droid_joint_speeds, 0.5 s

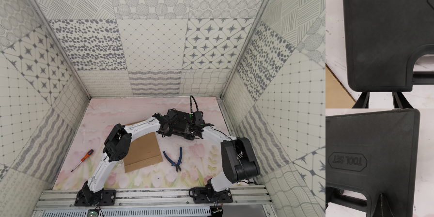R joints 12 89 49 -17 2 26, 367 -235 78, 53 7 -85, -21 -95 -21, 0. L joints -49 135 112 -49 -11 -27, 366 -74 50, 32 -11 -94, -34 -94 -1, 34. Camera -110 -42 874, 64 -1 -77, -2 -100 0

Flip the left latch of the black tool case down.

[0.00, 0.00, 0.00, 0.00, 0.00, 0.00, 1.00, -0.10, -0.35, -0.81, 0.95, -0.31, 0.06, 0.71]
